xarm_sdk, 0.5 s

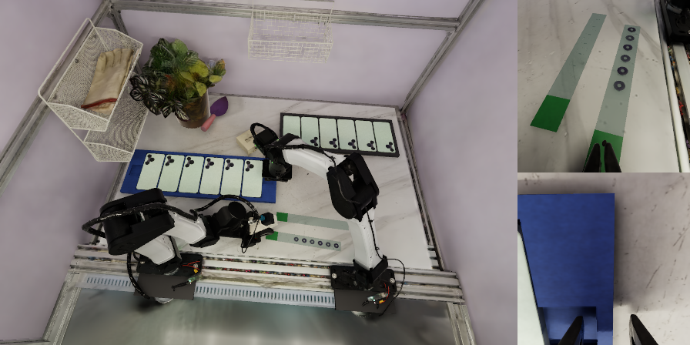R 331 -15 23, 14 1 -99, 1 -100 0, 35. L 119 -3 41, 14 -85 -52, -99 -16 1, 2. Camera -158 34 919, 49 1 -87, 7 -100 2
right.set_servo_cartesian([330.7, -14.7, 22.7, -179.7, -7.9, 0.3])
right.set_gripper_position(321)
left.set_servo_cartesian([118.6, -3.5, 40.6, 179.2, -58.9, -79.9])
left.set_gripper_position(15)

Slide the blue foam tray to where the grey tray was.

right.set_servo_cartesian([330.7, -14.5, 21.5, -179.7, -8.0, 0.5])
right.set_gripper_position(37)
left.set_servo_cartesian([118.7, -3.6, 40.8, 179.3, -59.0, -79.9])
left.set_gripper_position(16)
